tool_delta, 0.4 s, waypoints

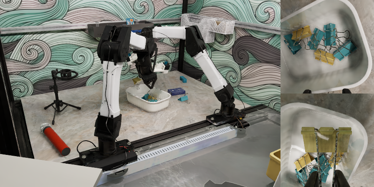R 11 458 1321, -15 99 8, 55 1 84, 15. L 48 458 1181, 18 91 37, 35 30 -89, 35. Camera 603, 0 39 92, 100 0 0

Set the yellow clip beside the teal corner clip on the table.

R402564433495502533485 L529505500491505535501
